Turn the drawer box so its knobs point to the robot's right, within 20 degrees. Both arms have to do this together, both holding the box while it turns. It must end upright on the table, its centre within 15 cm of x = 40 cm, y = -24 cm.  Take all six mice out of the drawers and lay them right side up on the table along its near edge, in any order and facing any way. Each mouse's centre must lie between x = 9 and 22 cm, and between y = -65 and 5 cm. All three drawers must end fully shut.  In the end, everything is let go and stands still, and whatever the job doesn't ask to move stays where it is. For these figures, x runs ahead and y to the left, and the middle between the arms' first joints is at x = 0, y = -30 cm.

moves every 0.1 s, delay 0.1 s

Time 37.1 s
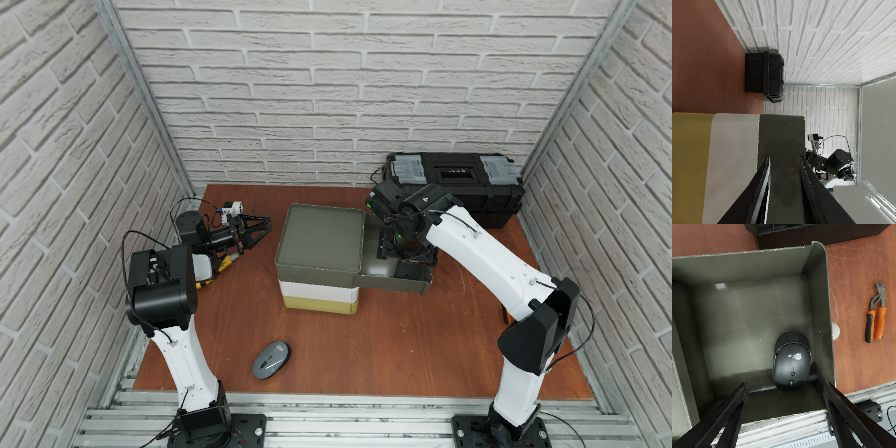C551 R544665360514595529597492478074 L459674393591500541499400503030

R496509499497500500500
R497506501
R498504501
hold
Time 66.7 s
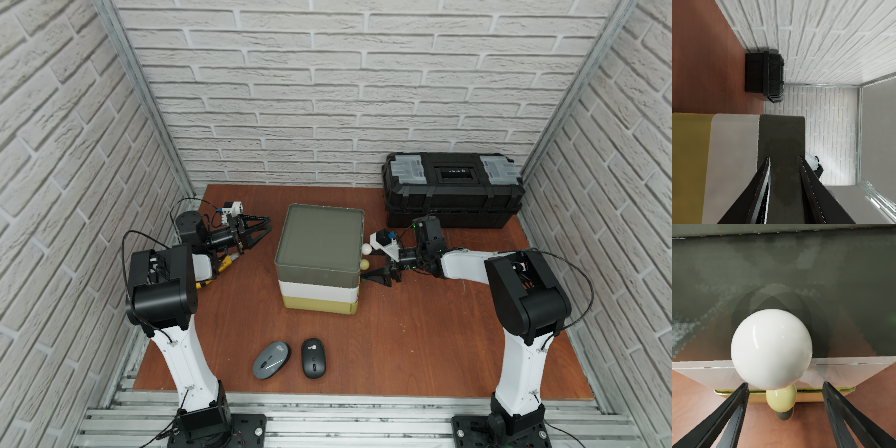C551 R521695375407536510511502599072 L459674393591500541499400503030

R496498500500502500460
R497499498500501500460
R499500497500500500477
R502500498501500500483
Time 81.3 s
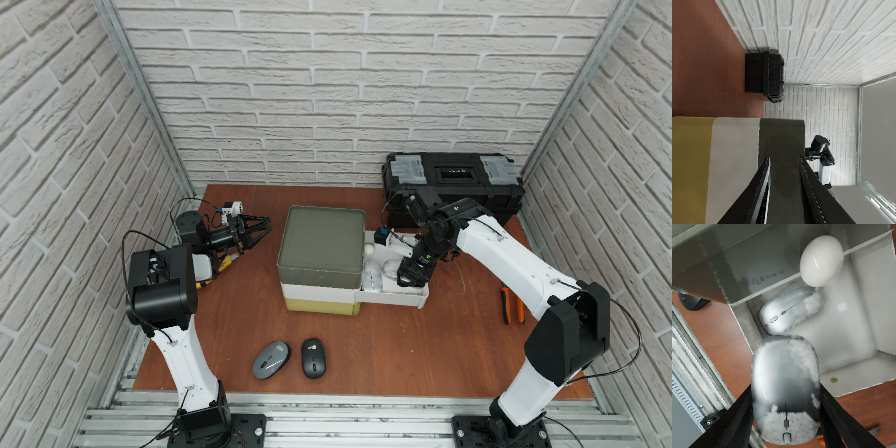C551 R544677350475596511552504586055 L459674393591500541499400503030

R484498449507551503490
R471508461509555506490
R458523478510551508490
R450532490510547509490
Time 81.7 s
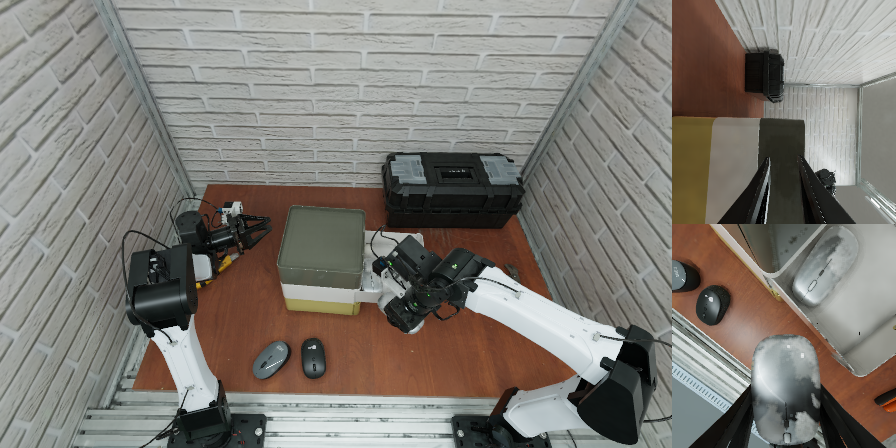C551 R535682328484597519580501560055 L459674393591500541499400503030

R448537500509544509490
R445541503509541508490
R447542502508539507490
R449541500508537507490
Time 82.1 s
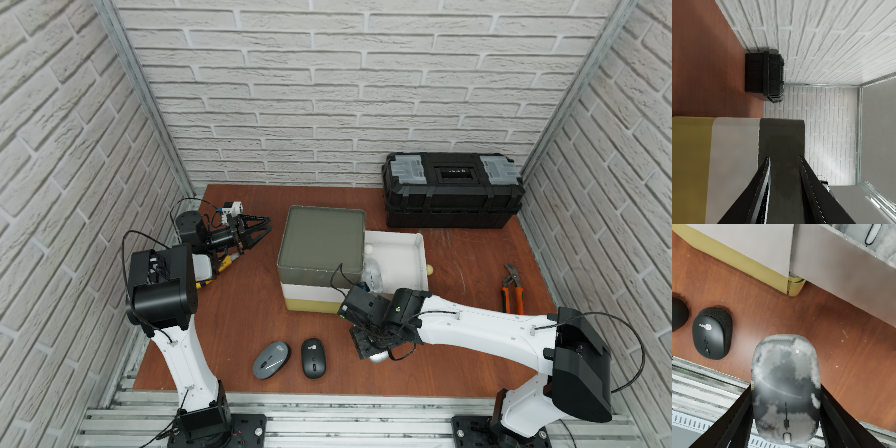C551 R520701322494597524596499529055 L459674393591500541499400503030

R455534503508528507490
R460528506508518508490
R472520510508509507490
R481515511508502505490
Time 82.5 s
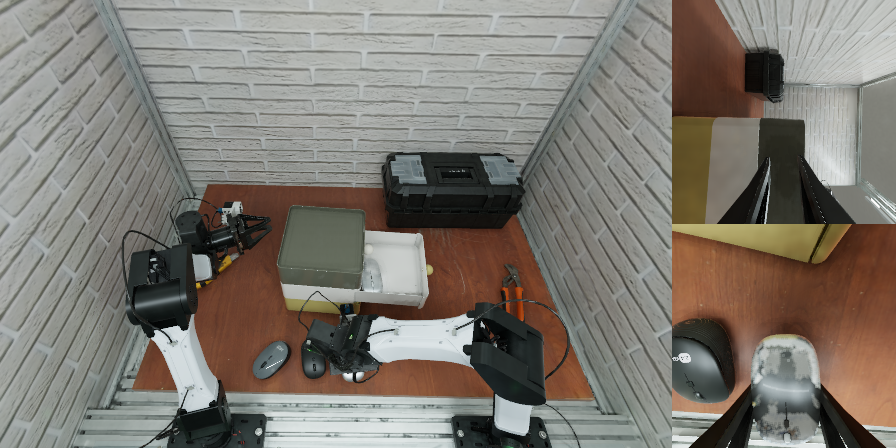C551 R510716318499597524600499510055 L459674393591500541499400503030

R491508510507500502490
R501505507506499499490
R503501506506499498490
R504500506505499498490
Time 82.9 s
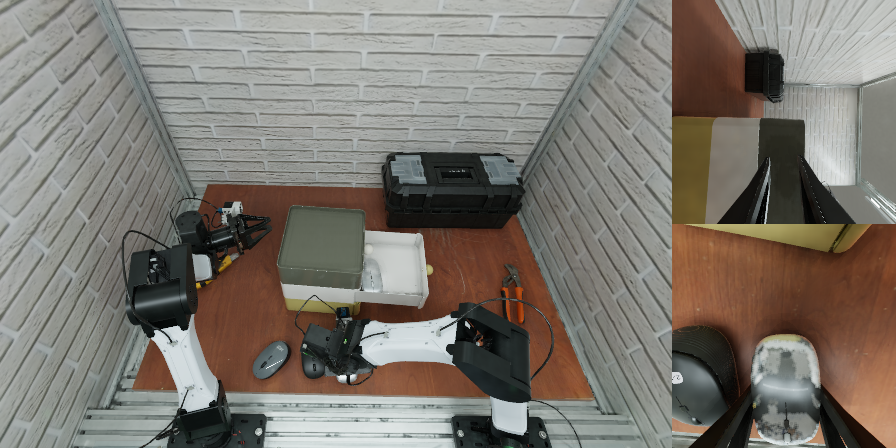C551 R508719319497597526600501510055 L459674393591500541499400503030

R504500505505499497490
R504499505504499497490
R504499505504499498490
R504499505504499498490
R503499505504499498490
R502499504503499498490
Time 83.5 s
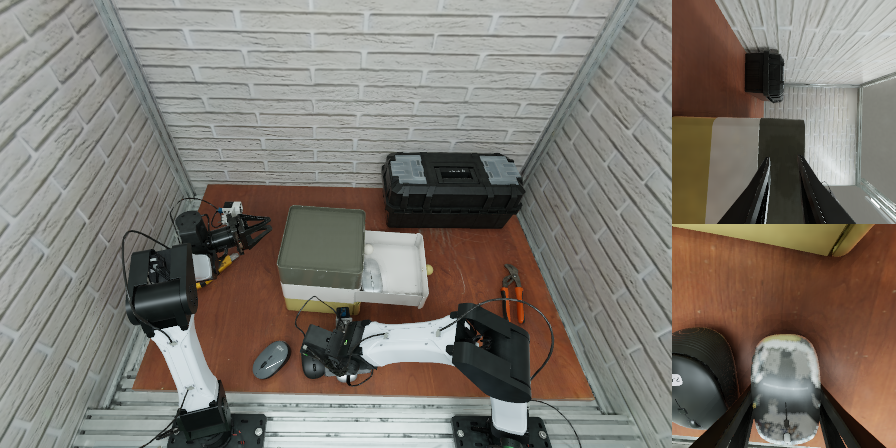C551 R509719320497596528600500510055 L459674393591500541499400503030

R501498503
R501498502
R500498502
R500498501
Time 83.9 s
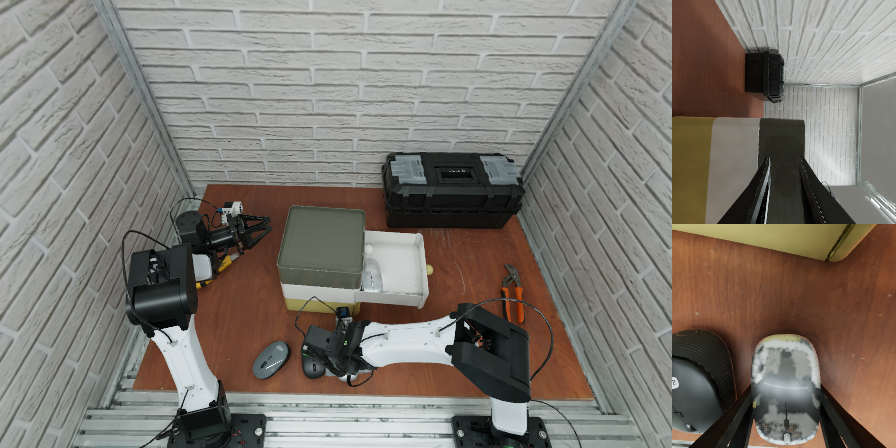C551 R509719320498596529599499510055 L459674393591500541499400503030

R500498501
hold
hold
hold
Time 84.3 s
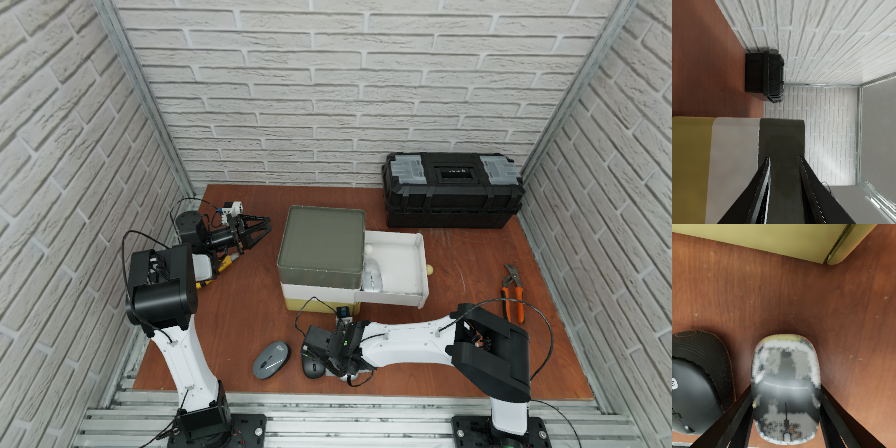C551 R509719320498595530599498511055 L459674393591500541499400503030

hold
hold
hold
R498499500
R498499500
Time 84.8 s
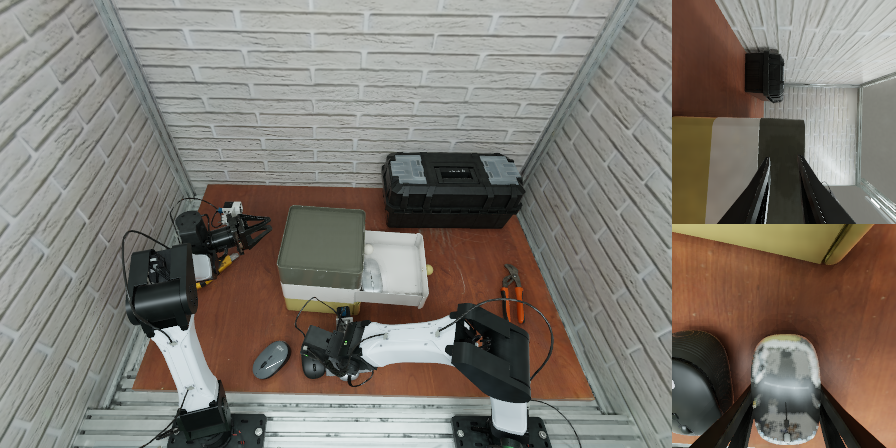C551 R510719320499596530599498511055 L459674393591500541499400503030

R497499500
R497499500
R498499500500500501515
R499498500500500501515
R500498500500501500512
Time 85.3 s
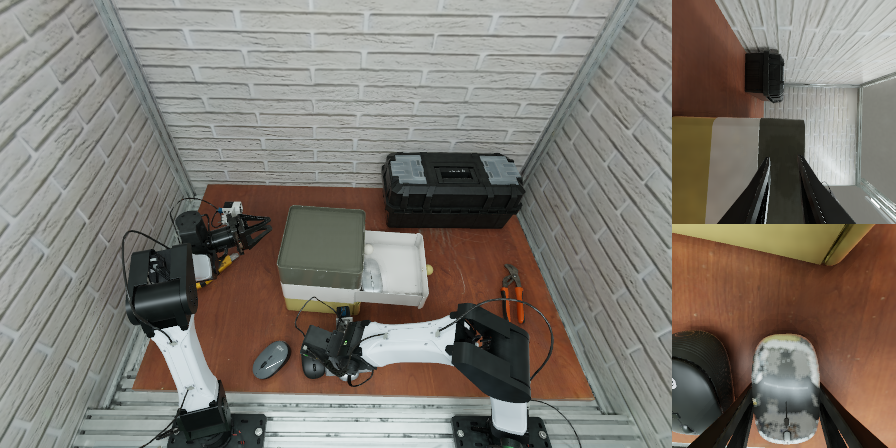C551 R510719320499596530599498511068 L459674393591500541499400503030

R501498499
R504492496499501499500
R508486493499502497500
R512469487498501497500
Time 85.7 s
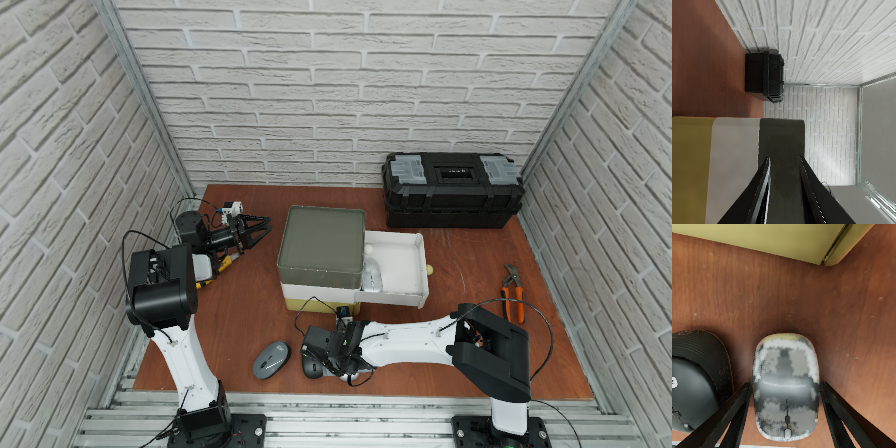C551 R510719320501596529599496511069 L459674393591500541499400503030

R514453483497501498500
R516437492496498506500
R517429502495496514500
R525428513493496519500
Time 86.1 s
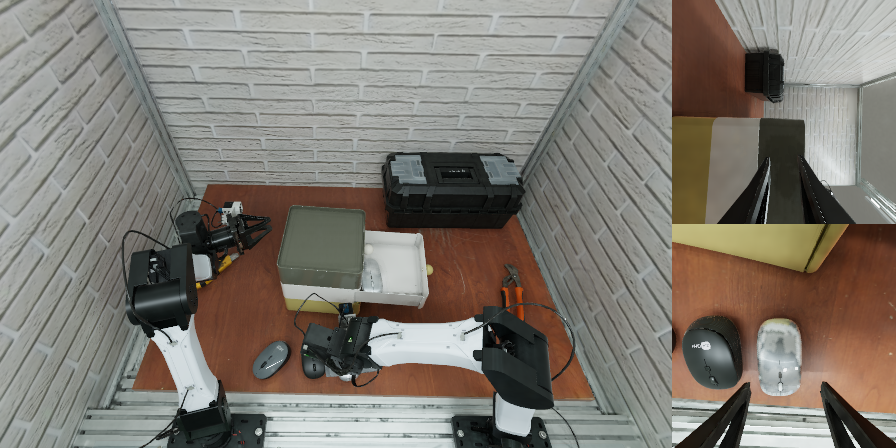C551 R512702317495596528599501513069 L459674393591500541499400503030

R531431520492496522500
R535437521490496522500
R535441517489494522500
R524442527492491528500
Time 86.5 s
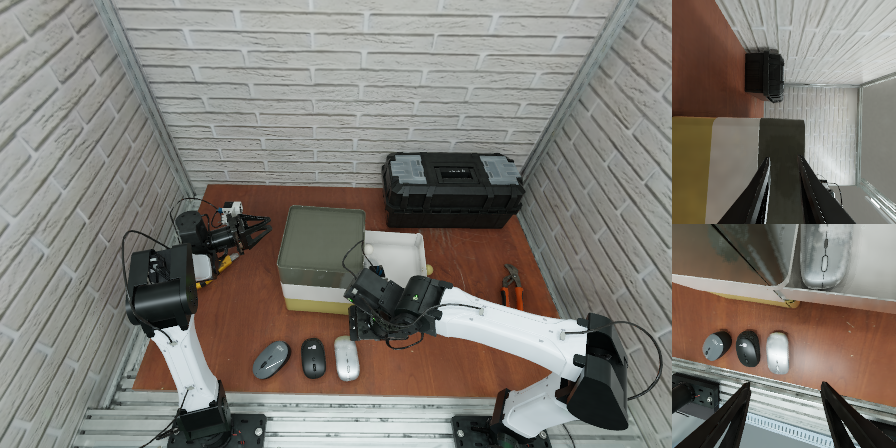C551 R524679328474593524597524509069 L459674393591500541499400503030

R512439540496489537500
R498462558501490540500
R487484571506491542500
R477512568505493536500
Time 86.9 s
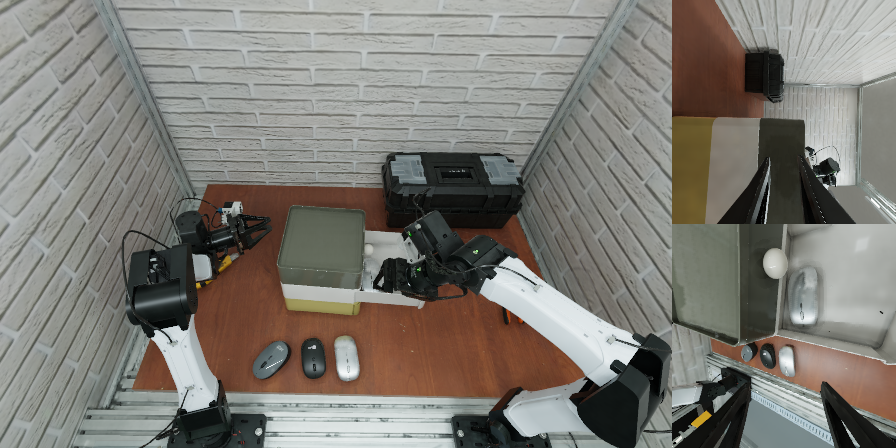C551 R532668345451584524587550504069 L459674393591500541499400503030

R474531562503495530500
R478534537499497518500
R485528518498499508500
R490510506500499505500
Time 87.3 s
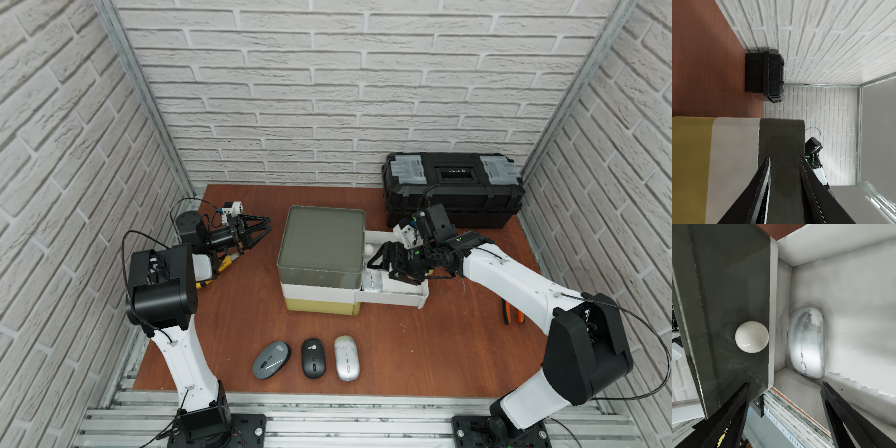C551 R529683362436574521576566500069 L459674393591500541499400503030

R492501502501499505500
R493499500501499505500
R494500499500499504500
R495500498500499504500
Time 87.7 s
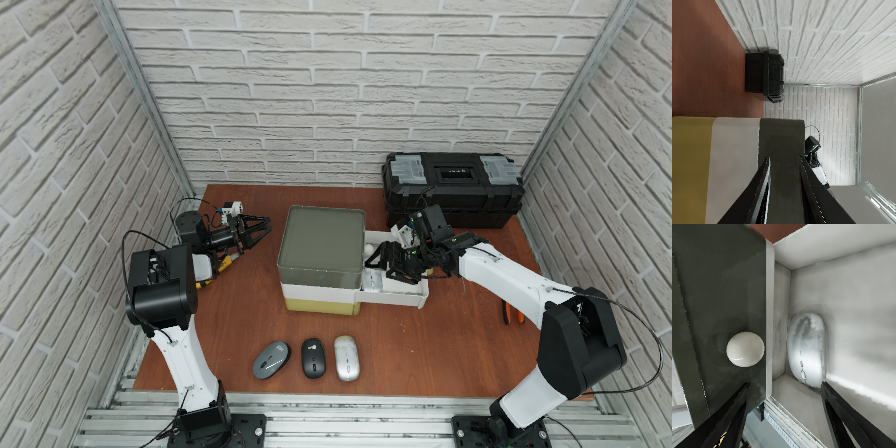C551 R529683363435573522575566501069 L459674393591500541499400503030

R495501499500499504500
R495500498500498504500
R496498499500498503500
R497497499
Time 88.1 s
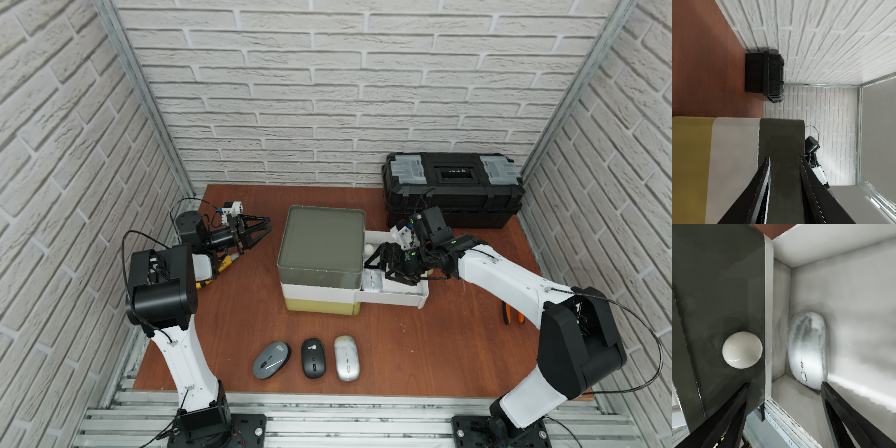C551 R528684363434571522573568501069 L459674393591500541499400503030

R498499499
hold
hold
hold
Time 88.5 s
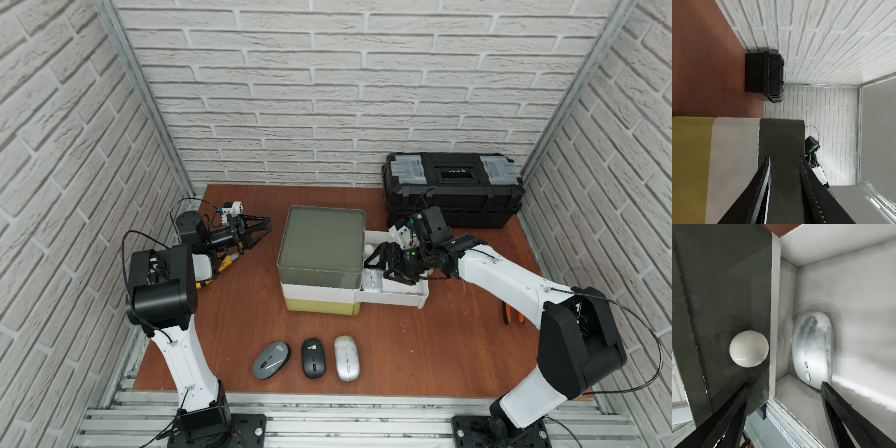C551 R527683362432571521572569502069 L459674393591500541499400503030

hold
R497501505502502500460
R494502509504503501460
R487508513506504502460
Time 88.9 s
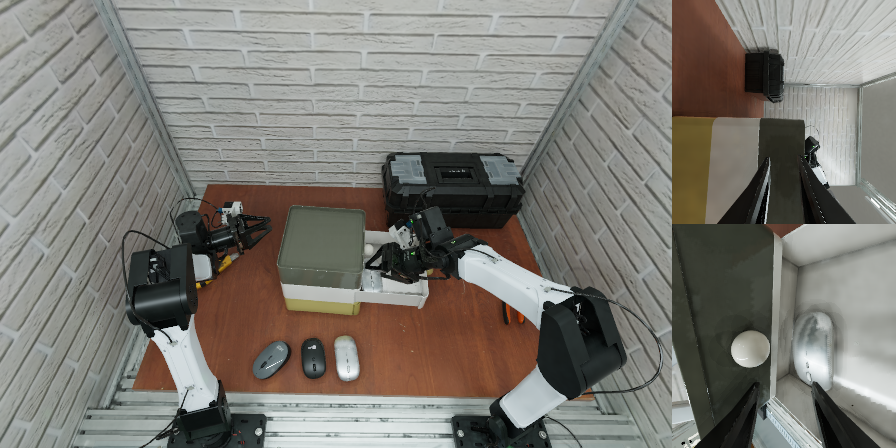C551 R526683363432569522572570503029 L459674393591500541499400503030

R483514516507506502477
R481519514505505501487
R482519513504504500500
R485516512503503500500
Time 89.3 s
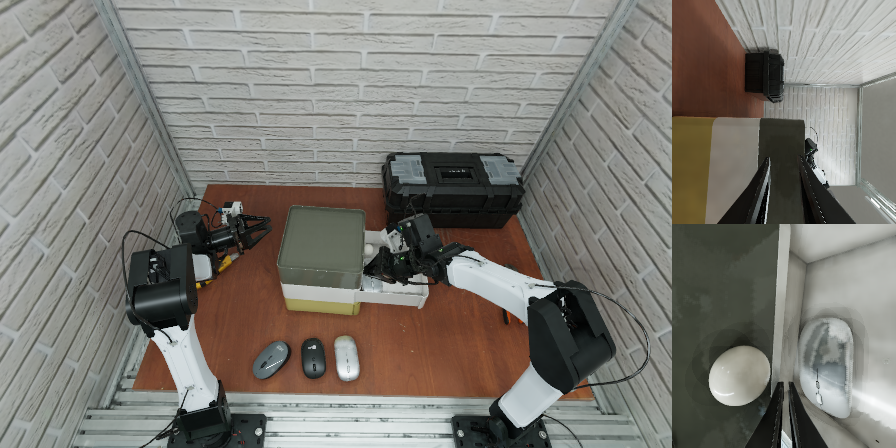C551 R520689364431568525571571503004 L459674393591500541499400503030

R488515511503502500500
R493512506502501500500
R497510503502500499500
R500506501
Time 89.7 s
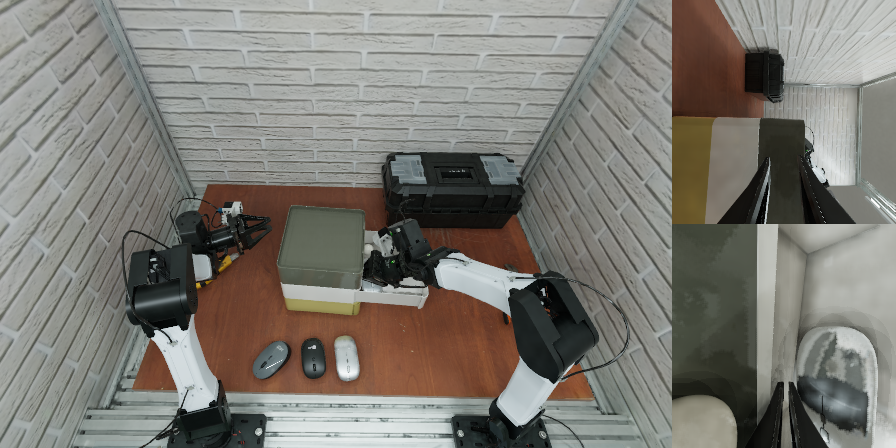C551 R517694365431568524571570503004 L459674393591500541499400503030

R502505500500500498500
R505504500
R507504500500498498500
R514504502500497498500
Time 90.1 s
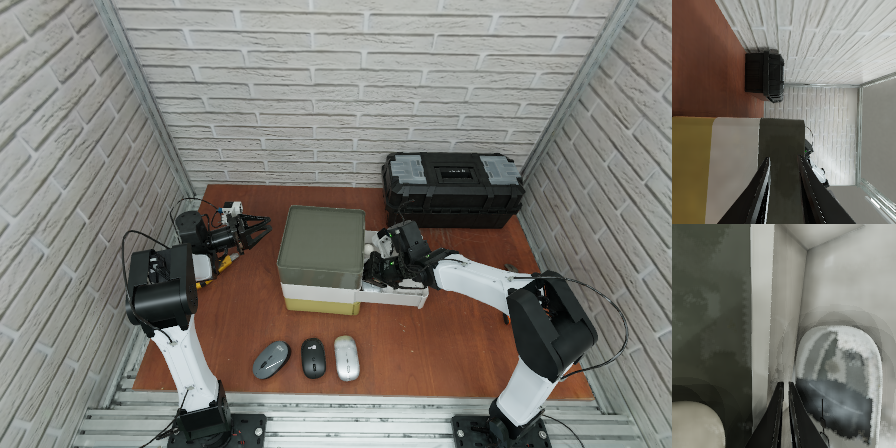C551 R517694365431568524571570504004 L459674393591500541499400503030

R520504504499497499500
R525504507
R527504509
R527504509
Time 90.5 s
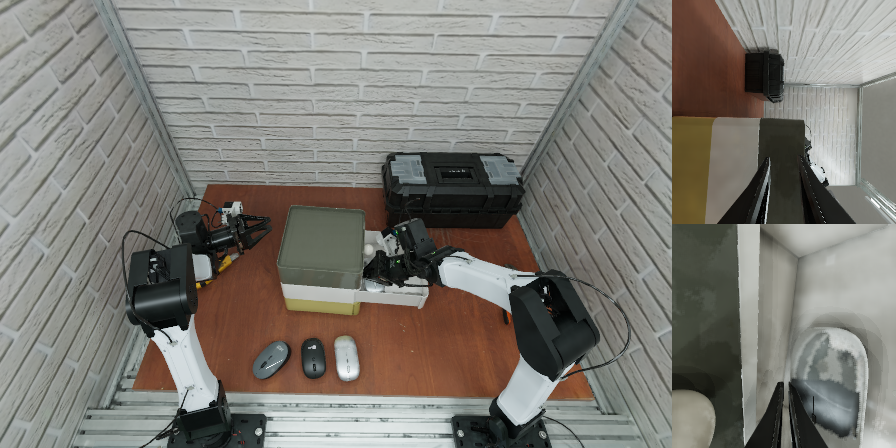C551 R522694367430567523570571505004 L459674393591500541499400503030

R528504509
R524503510500500497500
R520503511500501497500
R514503508499502497500
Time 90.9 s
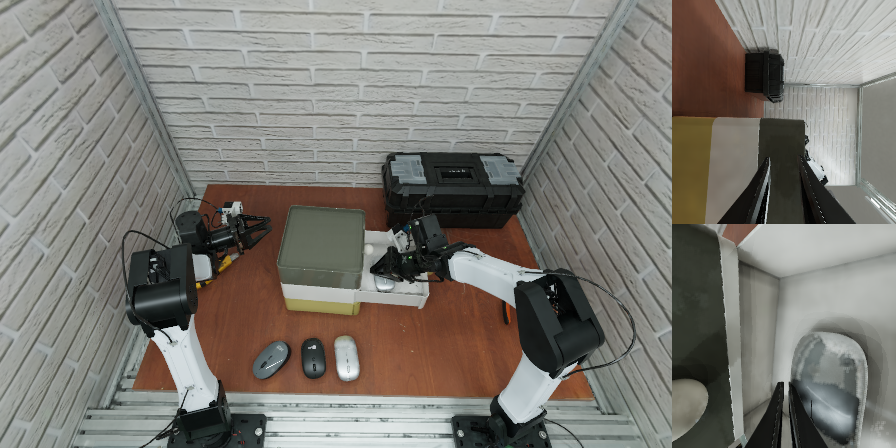C551 R528695369430567523570571506004 L459674393591500541499400503030

R510503507499503497500
R509499503498503495500
R509495501497503494500
R523492496505505476500
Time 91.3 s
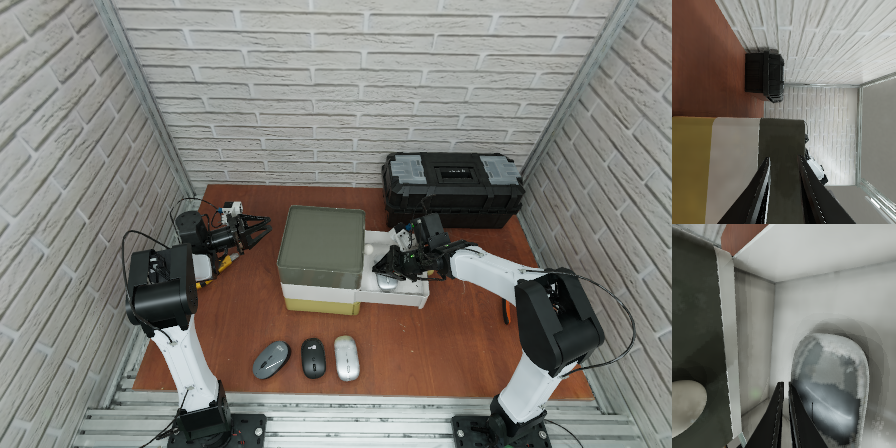C551 R529694370431569522571570504004 L459674393591500541499400503030

R537490492513506458500
R543482490522506448500
R544475491527504446500
R542472499531503448500
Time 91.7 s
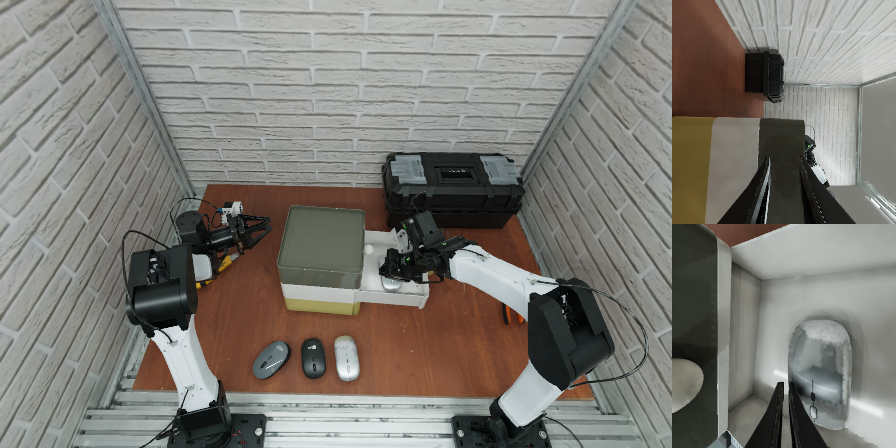C551 R534691365460585534591539512004 L459674393591500541499400503030

R541471505534502450500
R526485507524501468500
R512498506513501484500
R509502507506502494500
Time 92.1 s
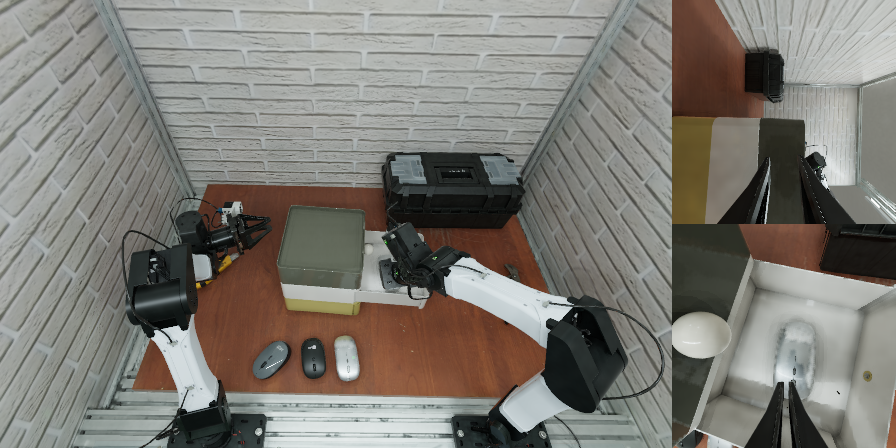C551 R538688364486584552598503521004 L459674393591500541499400503030

R506499507505502497500
R507498507504503497500
R508499506503503496500
R509499505503503496500
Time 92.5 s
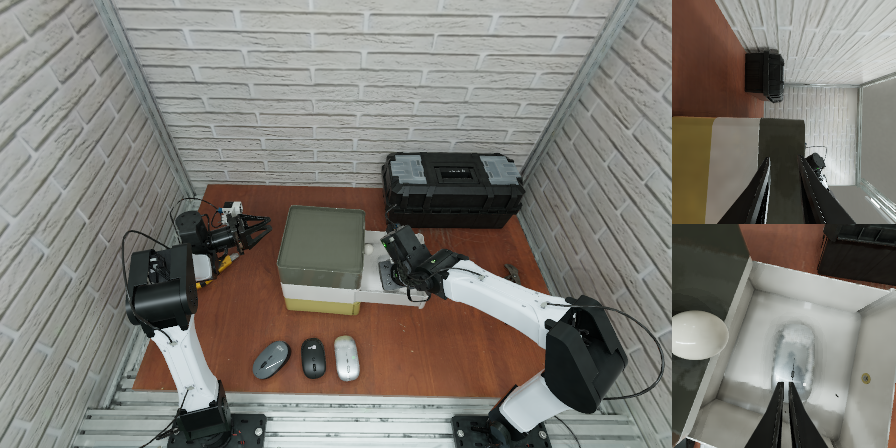C551 R538688365486583554598503521004 L459674393591500541499400503030

R508499505503503496500
R507499504502502497500
R505500503
R504500501
